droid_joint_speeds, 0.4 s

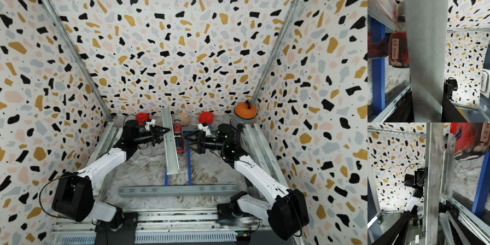R joints 20 63 46 3 -52 77, 256 -70 307, 29 95 -14, 1 -15 -99, 68. L joints -23 84 57 12 47 -79, 338 27 282, 31 -93 -17, 7 -16 99, 35. Camera -144 -22 891, 67 -5 -74, -9 -100 -1

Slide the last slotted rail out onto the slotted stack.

[-0.37, 0.01, 0.44, -1.06, -0.12, -0.76, 0.27, 0.32, 0.06, 0.64, -1.66, -0.07, 1.18, 1.00]
